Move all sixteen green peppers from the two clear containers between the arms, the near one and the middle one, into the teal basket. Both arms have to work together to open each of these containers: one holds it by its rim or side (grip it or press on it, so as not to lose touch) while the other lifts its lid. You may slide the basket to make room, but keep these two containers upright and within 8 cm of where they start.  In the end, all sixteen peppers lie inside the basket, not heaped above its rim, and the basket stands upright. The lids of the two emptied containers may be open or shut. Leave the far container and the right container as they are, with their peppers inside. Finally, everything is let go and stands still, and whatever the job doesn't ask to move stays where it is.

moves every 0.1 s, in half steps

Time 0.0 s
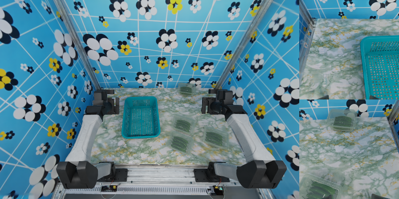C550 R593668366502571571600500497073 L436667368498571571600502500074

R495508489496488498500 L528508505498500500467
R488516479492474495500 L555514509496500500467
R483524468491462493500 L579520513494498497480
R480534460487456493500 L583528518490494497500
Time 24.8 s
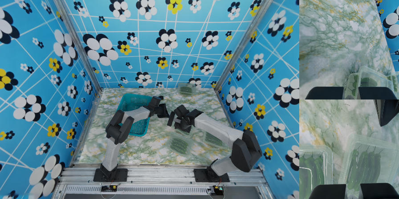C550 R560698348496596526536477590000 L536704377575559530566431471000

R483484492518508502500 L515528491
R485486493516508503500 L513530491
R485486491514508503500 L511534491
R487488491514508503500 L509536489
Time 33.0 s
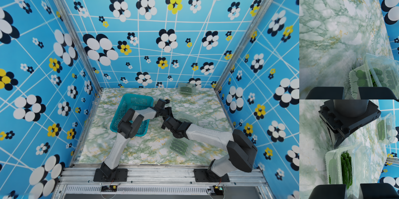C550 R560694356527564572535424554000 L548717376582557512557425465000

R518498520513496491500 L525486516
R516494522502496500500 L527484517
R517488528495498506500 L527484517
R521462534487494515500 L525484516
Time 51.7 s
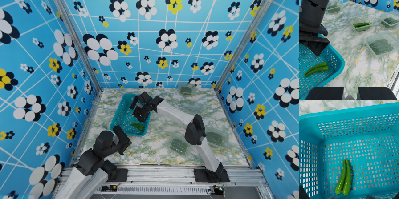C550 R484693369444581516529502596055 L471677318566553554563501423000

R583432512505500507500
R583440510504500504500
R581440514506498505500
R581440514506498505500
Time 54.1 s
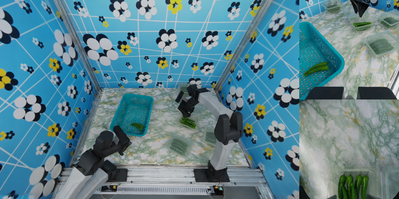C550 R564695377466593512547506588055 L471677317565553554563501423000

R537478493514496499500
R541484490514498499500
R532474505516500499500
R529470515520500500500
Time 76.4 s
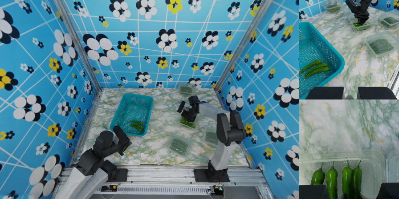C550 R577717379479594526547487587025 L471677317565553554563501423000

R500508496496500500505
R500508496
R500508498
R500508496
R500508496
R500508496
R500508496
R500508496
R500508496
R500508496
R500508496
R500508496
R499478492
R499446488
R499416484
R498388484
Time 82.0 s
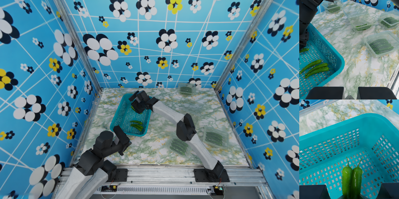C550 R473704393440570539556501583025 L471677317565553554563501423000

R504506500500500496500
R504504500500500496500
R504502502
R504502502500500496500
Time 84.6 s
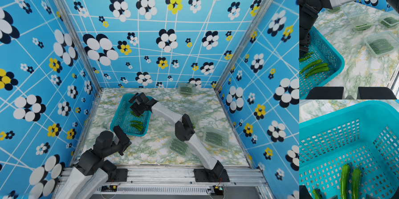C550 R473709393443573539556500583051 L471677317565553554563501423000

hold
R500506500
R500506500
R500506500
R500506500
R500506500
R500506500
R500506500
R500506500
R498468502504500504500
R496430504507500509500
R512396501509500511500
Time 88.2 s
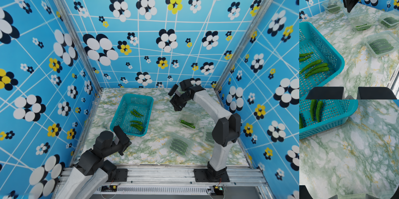C550 R548683385458586529552496585051 L471677317565553554563501423000

R586532458485492491500
R584536456487492491500
R581540455487492491500
R570542456489494493500
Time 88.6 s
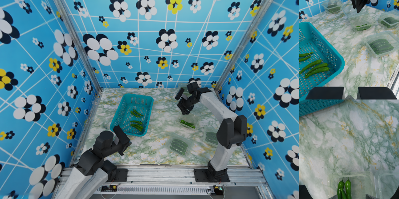C550 R563688379464590523550498586051 L471677317565553554563501423000

R558538461490494495500
R547534466492494495500
R530522481496496498500
R526520484
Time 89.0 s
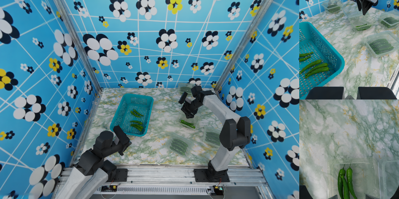C550 R569692374466592519548500588051 L471677317565553554563501423000

R525520486498498498500
R527520488
R525518494
R522518496498500498500
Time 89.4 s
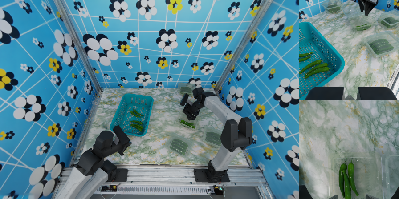C550 R572694371467593517547501588051 L471677317565553554563501423000

R520516496
R520516496
R523518494
R518514498
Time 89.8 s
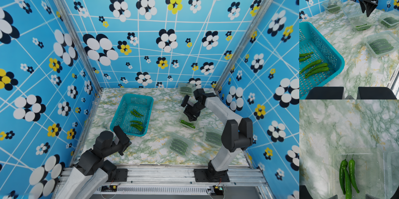C550 R574695370467593516547501588051 L471677317565553554563501423000

R514510503
R510508505
R508508505
R507508507
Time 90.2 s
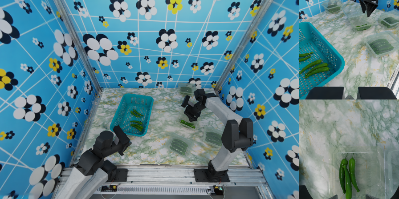C550 R574696370468593515546501589051 L471677317565553554563501423000

R507508507
R507506507
R503504506
R499500506
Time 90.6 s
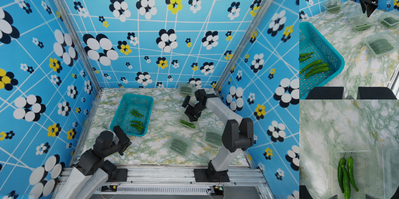C550 R575697370468593516547501588051 L471677317565553554563501423000

hold
hold
hold
hold
R510512477495494491495
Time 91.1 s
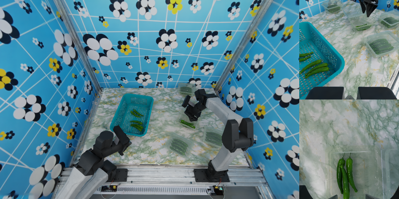C550 R575697371468593517547500588050 L471677317565553554563501423000

R522522458491490485495
R520534460491492485490
R515538473495494487490
R509526491499496492490
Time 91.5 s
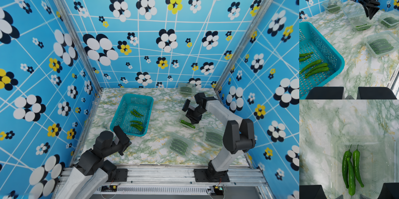C550 R578701365471595512545502589030 L471677317565553554563501423000

R504514502503498494491
R503504508502498496490
R501502506
hold
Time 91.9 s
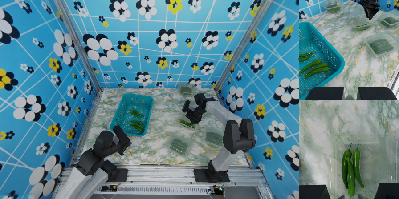C550 R578703365472595512544501590025 L471677317565553554563501423000

hold
R500520502
R502538502
R502556500
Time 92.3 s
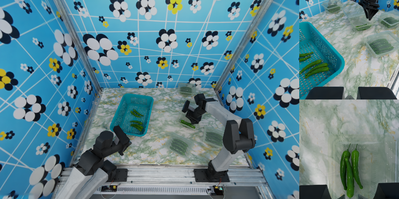C550 R578704366472595514544500590024 L471677317565553554563501423000

R500564498
R500552502
R500550504
R500550504
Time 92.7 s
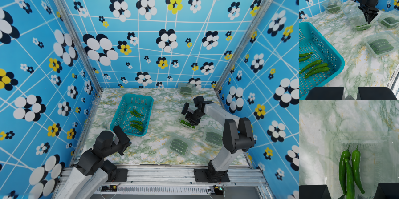C550 R578709366472595515544499590024 L471677317565553554563501423000

R500546498
R500544496494500499500
R500540498
R504536502
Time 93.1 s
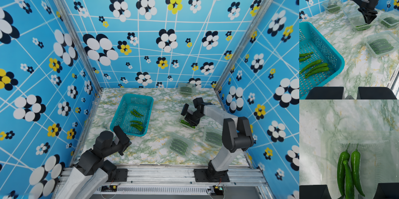C550 R578713366472595516544498590024 L471677317565553554563501423000

R505532507492500499500
R506528503492500497500
R506526503494500497500
R505524507
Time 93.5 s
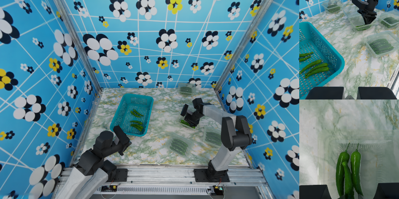C550 R578715366472595514543499590024 L471677317565553554563501423000

R505526507
R504530502
R504530500494500499500
R504526496492502499500
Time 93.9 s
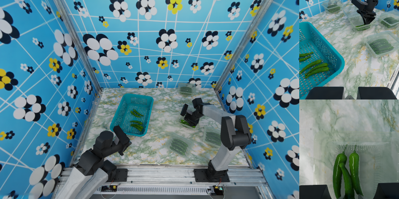C550 R578715368472595516543497590024 L471677317565553554563501423000

R505526494492502499495
R507524493492502499495
R505524492492502499490
R505524492492502499491
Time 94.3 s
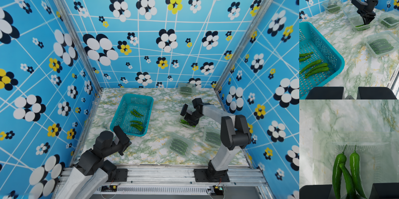C550 R578716368472595516543497590015 L471677317565553554563501423000

R507522493492502499495
R505522492492502499493
R505520492492502499495
R505520492492502499495
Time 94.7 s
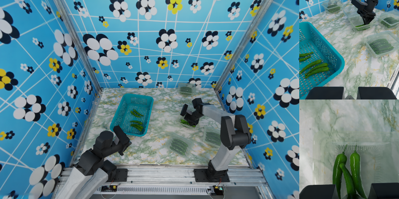C550 R578716368472595516543498590012 L471677317565553554563501423000

R505520492492502499505
R505520492492502499500
R505520492492502499500
R505520492492502499500
R505520492492502499500
R505520492492502499500
R505520492492502499500
R505520492492502499500
R505520492492502499500
R505520492492502499500
R505520492492502499500
R505520492492502499500
R505520492492502499500
R505518494492502499514
R502518496492502499509
R502518496492502499505
R500500500498500500495
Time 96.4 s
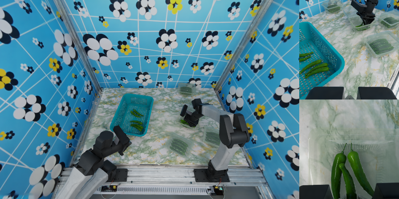C550 R579718368473595513543499590020 L471677317565553554563501423000

R500500498498500500490
R500500498498500500495
R500500498498500500491
R500500498498500500492
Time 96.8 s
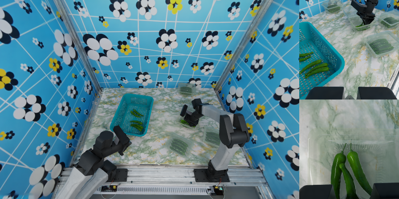C550 R579718368473595514543499590016 L471677317565553554563501423000

R500500498498500500495
R500500498498500500492
R500500498498500500495
R500500498498500500495
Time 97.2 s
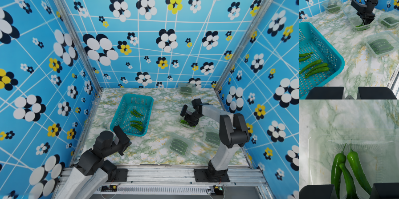C550 R579718368473595514543499590014 L471677317565553554563501423000

R500500498498500500505
hold
hold
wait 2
R502468500
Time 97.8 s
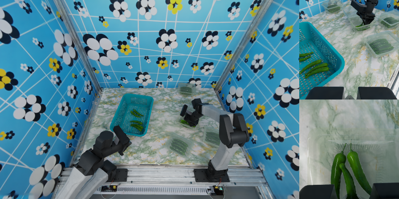C550 R579718368473595513543500590014 L471677317565553554563501423000

R506436501
R508406503
R508388505
R494384501506500503500
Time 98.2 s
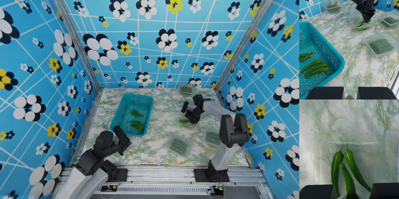C550 R579709370473596510543502590014 L471677317565553554563501423000

R480382496506500505500
R454394496509500507500
R428410497511500511500
R408426495511500515500
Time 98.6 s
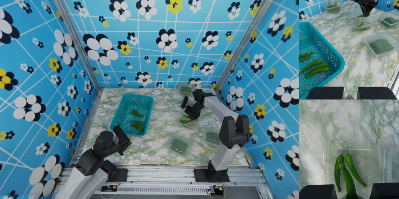C550 R575699371473595511542501591014 L471677317565553554563501423000

R398432496510502519500
R397432502512504521500
R397434506514506523500
R395436508514506523500
